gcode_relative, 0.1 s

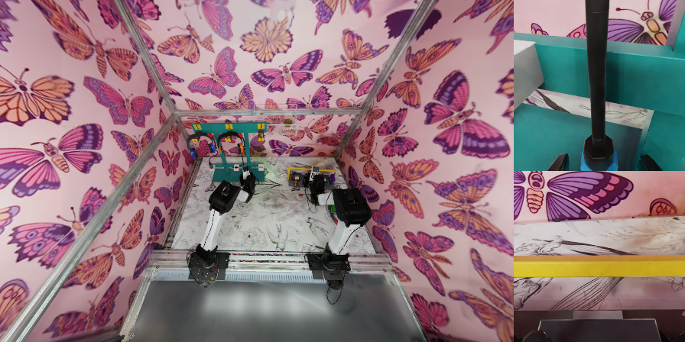R 491 -299 76, 93 -10 -35, -10 -99 0, 64. L 542 151 53, 94 28 -18, 28 -96 0, 47. Camera -107 35 872, 63 3 -78, 2 -100 -2

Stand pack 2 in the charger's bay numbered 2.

T1 G91 G1 X0.0 Y1.9 Z-0.8 A0.0 B-0.9 C0.5 S77.0
T2 G91 G1 X0.0 Y0.0 Z0.0 A0.0 B0.0 C0.0 S6.8
